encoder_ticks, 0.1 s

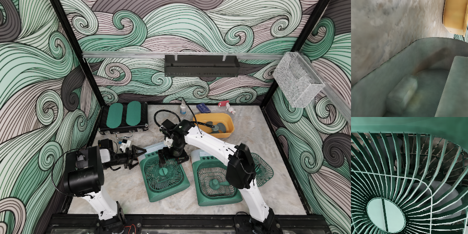R joints 51 129 118 -75 -21 33, 242 85 111, -22 29 -93, 28 -90 -34, 93. L joints 17 102 41 -18 65 -14, 309 237 53, 35 -85 -40, 15 -37 92, 86. Camera -120 62 884, 65 0 -76, 0 -100 1
2624,3511,3392,1191,1808,2420,93,2246,3203,2517,1848,2792,1894,86

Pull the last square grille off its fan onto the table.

2626,3498,3347,1216,1794,2411,93,2246,3203,2517,1848,2793,1894,81
